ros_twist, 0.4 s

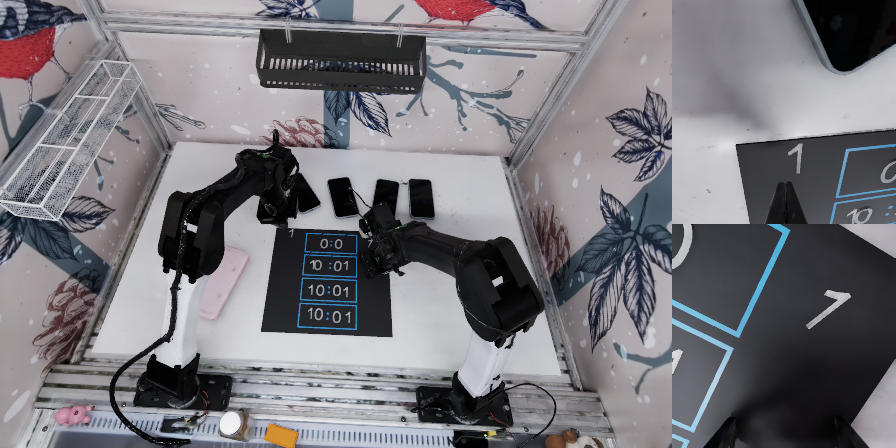R 327 -119 16, 23 12 -97, 47 -88 0, 63. L 424 135 42, 0 -13 -99, 2 -99 13, 0. Camera -113 -13 872, 55 1 -83, 5 -100 2

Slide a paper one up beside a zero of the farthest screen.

right_twist: {linear: {x: 0.000, y: 0.000, z: 0.000}, angular: {x: 0.00, y: 0.00, z: 0.00}}
right_gripper: {position: 0.064}
left_twist: {linear: {x: 0.003, y: 0.001, z: -0.008}, angular: {x: 0.00, y: 0.02, z: 0.00}}
left_gripper: {position: 0.000}
